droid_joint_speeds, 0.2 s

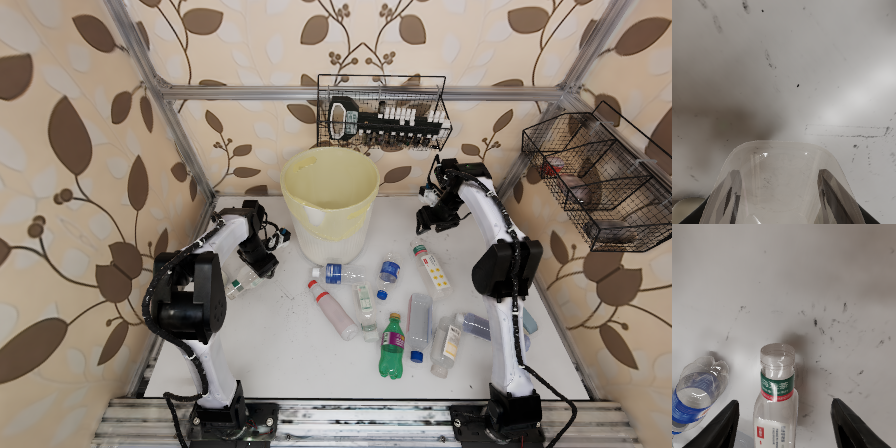R joints 6 143 146 -88 -9 -7, 487 -221 107, 6 17 -98, 25 -96 -15, 64. L joints -2 112 84 -60 3 42, 373 287 59, 3 -5 -100, -68 -73 1, 55. Camera -57 63 802, 63 1 -77, 1 -100 0

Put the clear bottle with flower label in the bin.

[0.00, 0.00, 0.00, 0.00, 0.00, 0.00, 0.31, 0.00, -0.47, 0.51, -0.50, 0.01, -0.73, 0.70]
